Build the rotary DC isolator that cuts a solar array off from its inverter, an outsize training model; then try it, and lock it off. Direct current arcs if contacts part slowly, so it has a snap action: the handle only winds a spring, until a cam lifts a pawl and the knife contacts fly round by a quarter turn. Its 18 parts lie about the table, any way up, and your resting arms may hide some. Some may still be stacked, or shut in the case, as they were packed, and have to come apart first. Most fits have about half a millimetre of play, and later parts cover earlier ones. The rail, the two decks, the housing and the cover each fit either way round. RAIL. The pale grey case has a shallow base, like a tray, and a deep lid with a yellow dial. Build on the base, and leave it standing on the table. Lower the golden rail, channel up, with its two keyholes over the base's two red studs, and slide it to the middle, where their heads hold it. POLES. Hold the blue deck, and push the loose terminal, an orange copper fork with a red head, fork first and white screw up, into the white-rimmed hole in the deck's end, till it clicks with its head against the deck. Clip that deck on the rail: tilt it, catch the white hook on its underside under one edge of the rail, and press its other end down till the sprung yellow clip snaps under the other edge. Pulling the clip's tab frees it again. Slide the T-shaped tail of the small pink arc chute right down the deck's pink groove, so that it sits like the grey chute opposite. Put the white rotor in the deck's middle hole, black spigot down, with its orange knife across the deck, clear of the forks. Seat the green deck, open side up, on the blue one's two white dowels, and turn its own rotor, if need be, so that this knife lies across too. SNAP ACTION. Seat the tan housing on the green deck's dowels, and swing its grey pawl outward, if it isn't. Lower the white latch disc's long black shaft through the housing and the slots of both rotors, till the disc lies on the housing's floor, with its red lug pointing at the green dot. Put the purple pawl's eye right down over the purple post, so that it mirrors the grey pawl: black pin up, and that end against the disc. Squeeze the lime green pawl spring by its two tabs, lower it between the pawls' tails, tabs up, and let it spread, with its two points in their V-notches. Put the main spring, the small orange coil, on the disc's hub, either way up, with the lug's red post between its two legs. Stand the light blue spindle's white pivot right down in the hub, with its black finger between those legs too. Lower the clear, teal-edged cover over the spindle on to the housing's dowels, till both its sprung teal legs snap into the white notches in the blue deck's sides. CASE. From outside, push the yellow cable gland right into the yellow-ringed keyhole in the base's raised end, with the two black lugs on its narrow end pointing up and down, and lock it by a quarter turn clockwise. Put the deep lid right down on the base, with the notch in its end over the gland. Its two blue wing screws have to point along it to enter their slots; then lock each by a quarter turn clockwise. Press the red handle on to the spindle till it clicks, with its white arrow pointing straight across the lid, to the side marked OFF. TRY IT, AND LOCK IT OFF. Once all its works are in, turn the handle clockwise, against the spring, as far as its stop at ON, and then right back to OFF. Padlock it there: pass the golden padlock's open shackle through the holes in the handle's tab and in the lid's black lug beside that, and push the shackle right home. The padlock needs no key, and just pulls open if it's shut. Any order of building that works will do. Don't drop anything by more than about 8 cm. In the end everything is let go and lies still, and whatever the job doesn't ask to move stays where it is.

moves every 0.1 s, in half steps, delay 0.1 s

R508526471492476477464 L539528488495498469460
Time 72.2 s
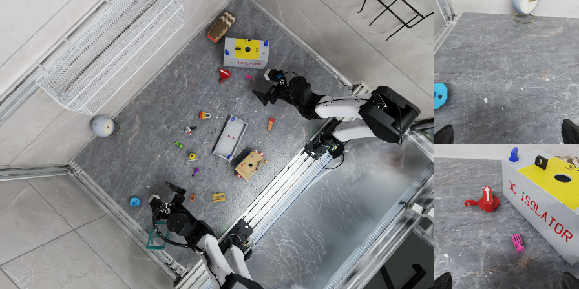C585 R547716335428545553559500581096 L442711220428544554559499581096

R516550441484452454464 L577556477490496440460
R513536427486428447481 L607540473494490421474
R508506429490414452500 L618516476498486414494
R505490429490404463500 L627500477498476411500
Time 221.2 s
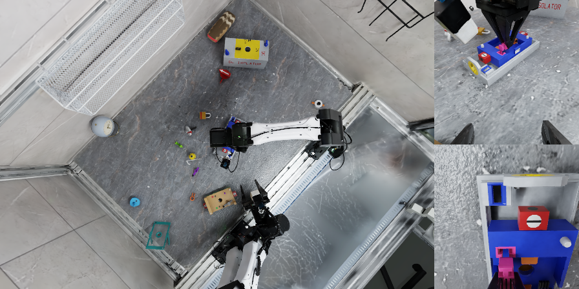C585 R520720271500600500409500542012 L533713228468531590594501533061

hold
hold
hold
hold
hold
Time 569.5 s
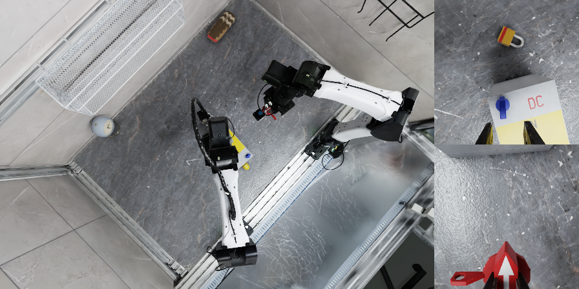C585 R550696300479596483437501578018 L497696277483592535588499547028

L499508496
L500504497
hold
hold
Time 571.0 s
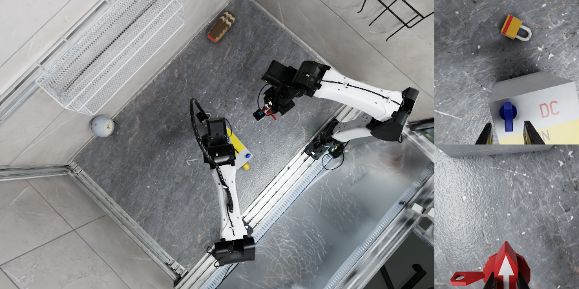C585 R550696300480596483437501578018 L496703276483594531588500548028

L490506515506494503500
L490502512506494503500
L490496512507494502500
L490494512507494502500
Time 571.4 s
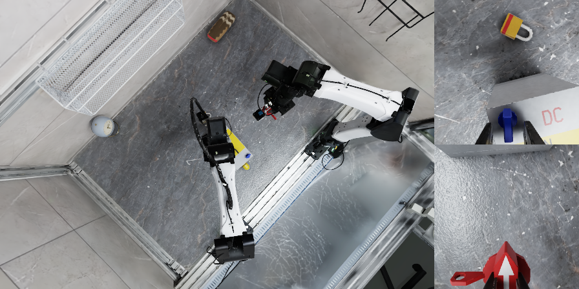C585 R550696300480596483437501578018 L496705276483594530588500548028

L491494511506494503500
L493494510506496503500
L493494510506496503500
L494496508
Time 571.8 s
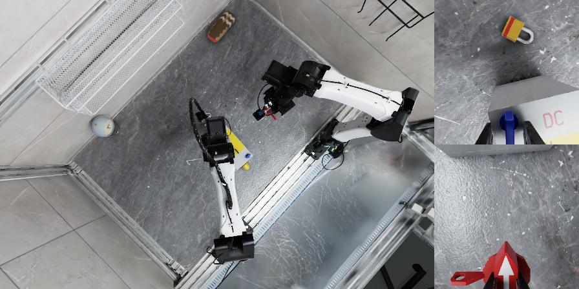C585 R550696300480596483437501578018 L495704277483593531587500549028

L497496506
hold
hold
L500500500500500500494
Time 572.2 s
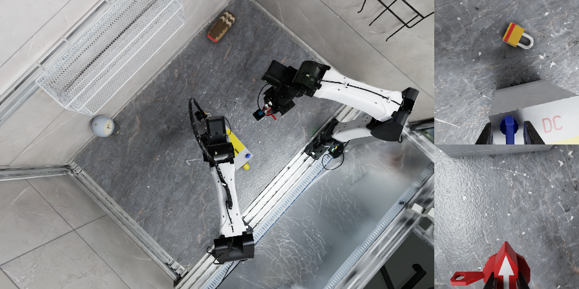C585 R550696300480596483437501578018 L494704278481593532586500550028

L501500499500500500494
L501500499500500500488
L501500499500502500488
L501500499500502500490
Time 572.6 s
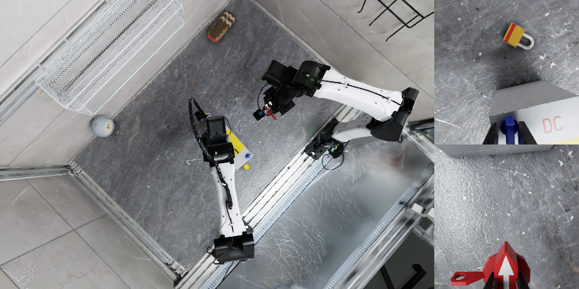C585 R550696300480596483437501578018 L494704278481593532586500551016

L501500499500502500493
L501498499500500500494
L500498497500500500495
L501498499500500500495
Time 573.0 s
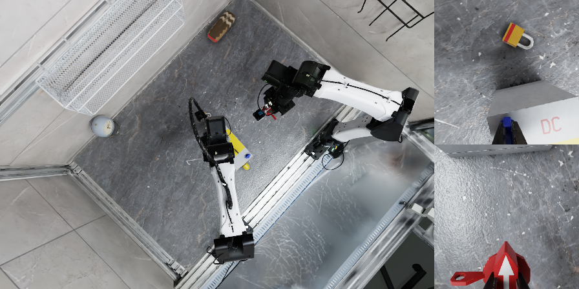C585 R550696300480596483437501578018 L494704278481593533586499551007

L501498499500500500495
L500498497500500500504
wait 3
L507500502499526499500
L514502503500554497500
L514502500500572497500
L513502499500578497500
L513502496500582497500
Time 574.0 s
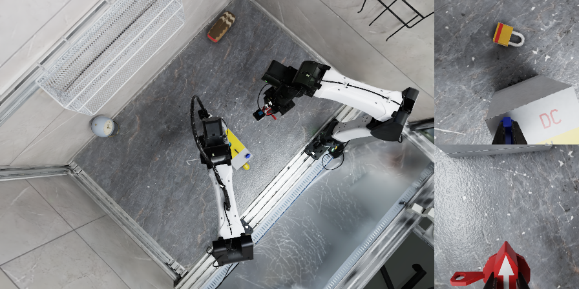C585 R550696300480596483437501578018 L495704278488593536595500532007

L514504495499582499500
L513502490497584497500
L513504490497584497500
L514504489496584498500
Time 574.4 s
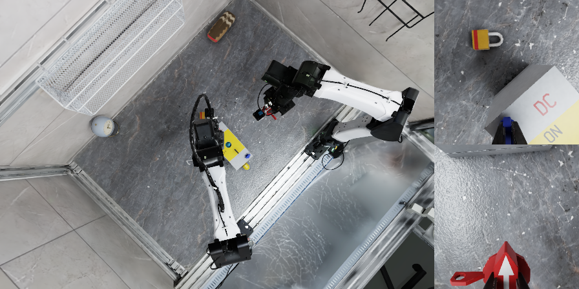C585 R550696300480596483437501578018 L495704278502592538600499496007

L513504488494584497500
L513504485494584497500
L512504483493586498500
L510504485494582497500
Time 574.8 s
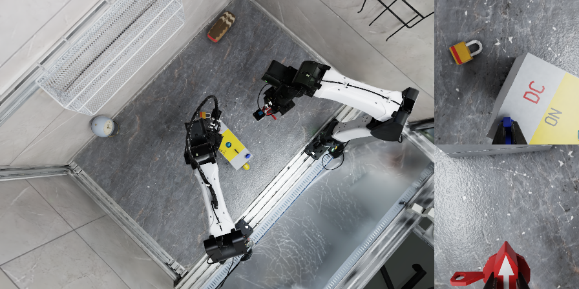C585 R550696300480596483437501578018 L495704278516592535591500460007

L507502487496578498500
L503502492497566497500
L500502497499556499500
L499500496499538499500
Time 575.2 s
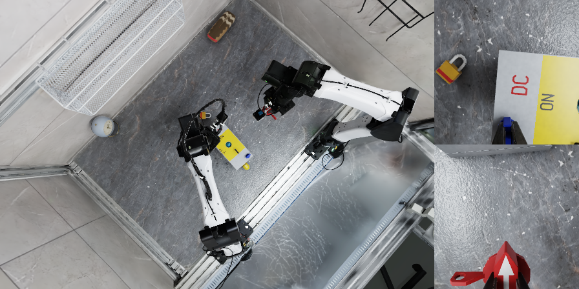C585 R550696300480596483437501578018 L495704278526593527572500431007

L499500496499522499500
L497500497500512497500
L497502497499508499500
L497500497499508499500
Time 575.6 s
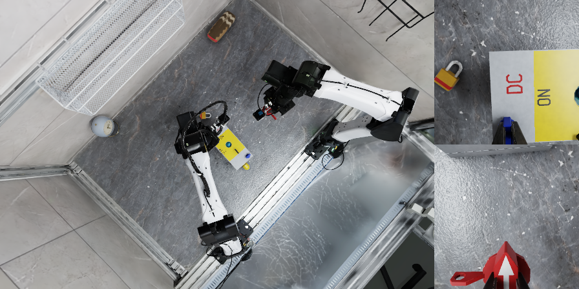C585 R550696300480596483437501578018 L495704278528593525565500424007

L497502497499508499500
L497500497499508499500
L497500497500506500500
L499500496500506500500
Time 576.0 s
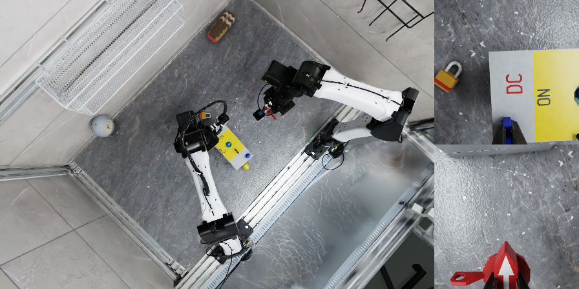C585 R550696300480596483437501578018 L495704278529593524565499424007

hold
hold
hold
L499500499500502500526
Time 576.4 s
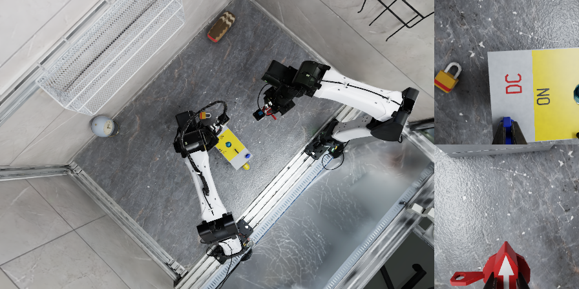C585 R550696300480596483437501578018 L495704278530592524564499423007

L499500499500502500526
L501500501499496499517
L507498507500492497500
L510498510500492497500
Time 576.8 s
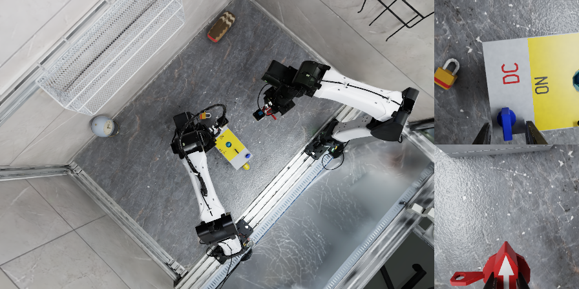C585 R550696300480596483437501578018 L494704277530593522560500420032

L508498509500492497500
L505498509500492497500
L504500507501494499500
L504490496497498497500
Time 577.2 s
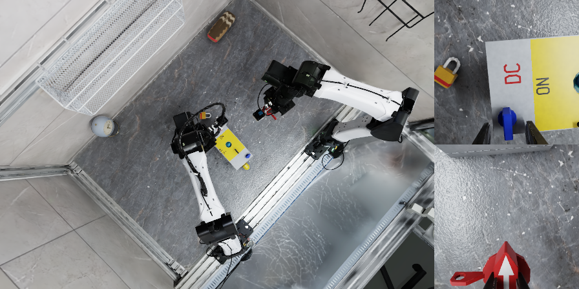C585 R550696300480596483437501578018 L493704277530593522563499422032

L503480483494500497500
L498458477494502497500
L494442473494502497500
L485432487501500501500
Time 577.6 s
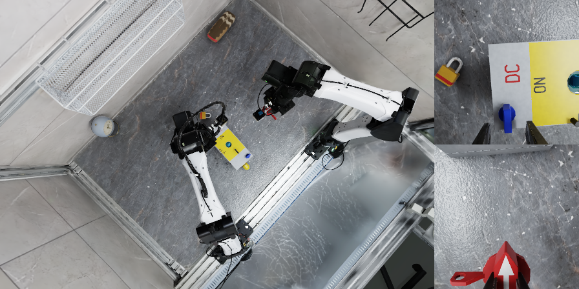C585 R550696300480596483437501578018 L494700277529593523563499423032

L477434499507498504500
L476454495510490510500
L478472488511482517500
L491480450509464527500
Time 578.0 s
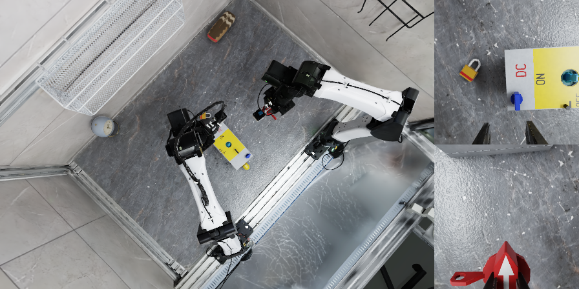C585 R550696300480596483437501578018 L491691278526592528565504424032

L501458425519450540500
L515434400530438549500
L525422396541432555500
R481498485500504500490 L525432413550428549500
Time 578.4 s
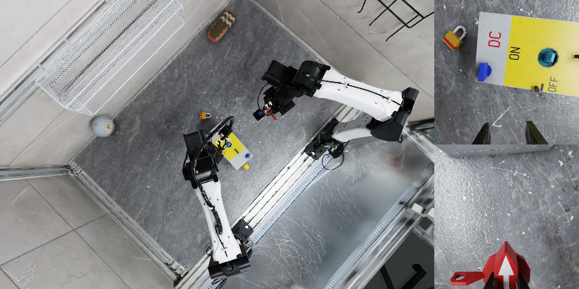C585 R550696300480596483437501578018 L496691261505595531578515439032

R463496469 L520448428553426541500
R434492447 L518464452563426526500
R410486434 L521474461570428513500
R396484434504506502490 L525480468588428500500
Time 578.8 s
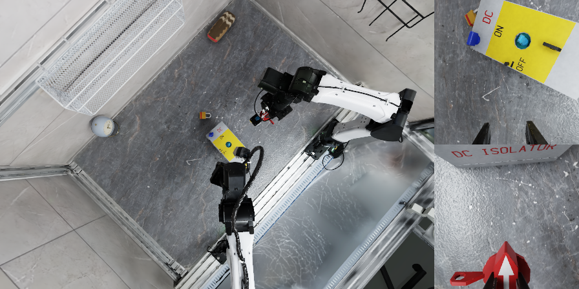C585 R546695294480596481437502577018 L506687246479586547586540467032

R396486434506508500490 L529480472604428487500
R396486436506508500490 L540494470615432473500
R396488436506508500490 L552504467623436461500
R404492442504508502490 L557514468619442457500
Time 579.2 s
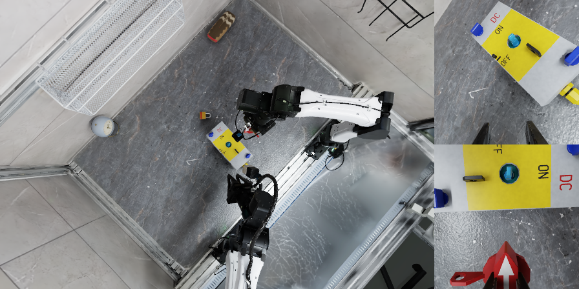C585 R530693281480596481435501576018 L517693237468564570591541504032

R414496447504508502490 L557518468610448453500
R429506454503508500490 L545510474596454459500
R439514459503506500490 L533506477583458463500
R454520466504506499490 L516496485567464469500
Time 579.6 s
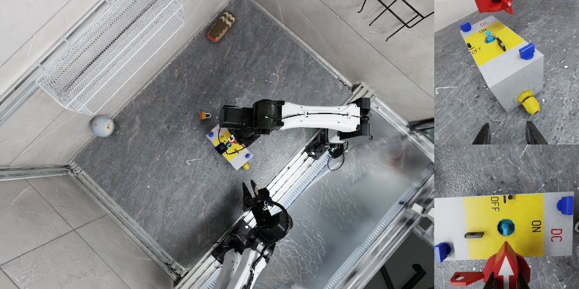C585 R518692272479596482436500577018 L532704230467538586594522527032

R460520472504504499490 L507490487553472475500
R469514485 L492480491540478481500
R475506494 L485478493529482487500
R482504501 L478482494520486495500
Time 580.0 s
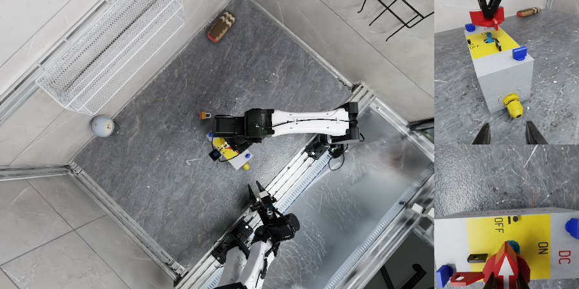C585 R514694267481596482436502577018 L536706229462525589592505538032

R482502501 L479488492514488500500
R482502501 L482490492510492505500
R482502501 L480494491507492504500
R483502500 L485494493504494504500
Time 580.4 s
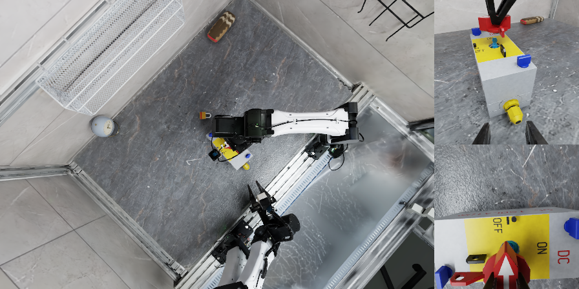C585 R514694267480596483437501578018 L535704229460522589591500541032

R489504497 L490494495503496503500
R493502498 L494496497
R494500500 L496500498
R496498501
